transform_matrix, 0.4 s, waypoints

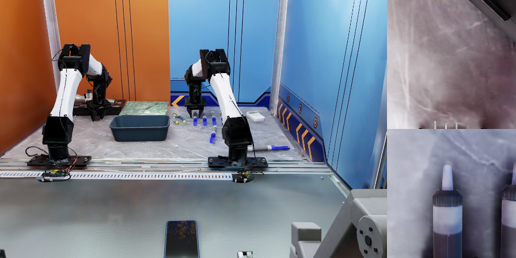R 533 -158 18, 36 -1 -93, 1 -100 1, 35. L 492 325 15, 20 23 -95, 72 -70 -2, 39. Camera -976 -165 491, 94 1 -34, 1 -100 0
right matrix: 0.933 0.010 0.359 0.533 0.013 -1.000 -0.006 -0.158 0.359 0.011 -0.933 0.018; gripper: 0.035
left matrix: 0.667 0.718 0.197 0.492 0.682 -0.695 0.226 0.325 0.300 -0.016 -0.954 0.015; gripper: 0.039

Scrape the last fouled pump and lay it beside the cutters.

right matrix: 0.930 0.010 0.366 0.535 0.012 -1.000 -0.004 -0.157 0.366 0.008 -0.930 0.046; gripper: 0.036
left matrix: 0.674 0.712 0.197 0.491 0.676 -0.702 0.224 0.324 0.297 -0.018 -0.955 0.042; gripper: 0.040
